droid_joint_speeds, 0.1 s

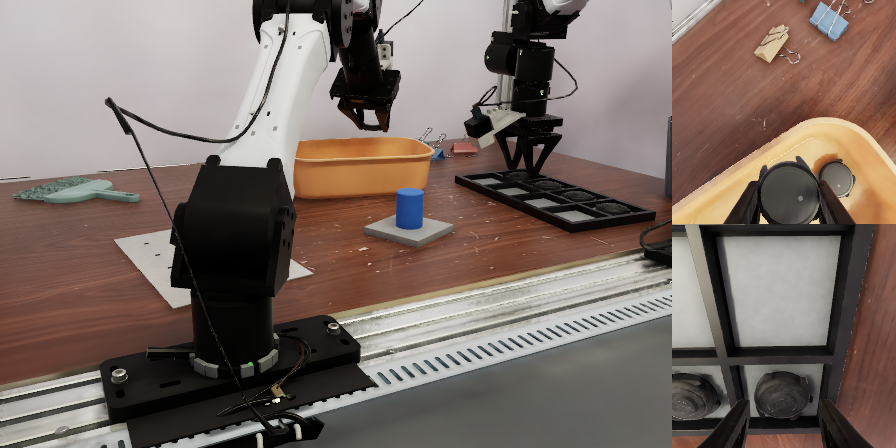R joints 0 111 78 -54 1 -88, 361 -306 28, 2 0 -100, 100 -8 2, 47. L joints -37 143 135 -46 5 8, 486 -85 100, 42 -41 -81, -73 -68 -3, 38. Camera -429 419 266, 86 -41 -32, -43 -90 0

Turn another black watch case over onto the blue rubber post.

[0.00, 0.00, 0.00, 0.00, 0.00, 0.00, 0.51, -0.01, 0.02, 0.03, -0.01, 0.00, 0.01, 0.67]
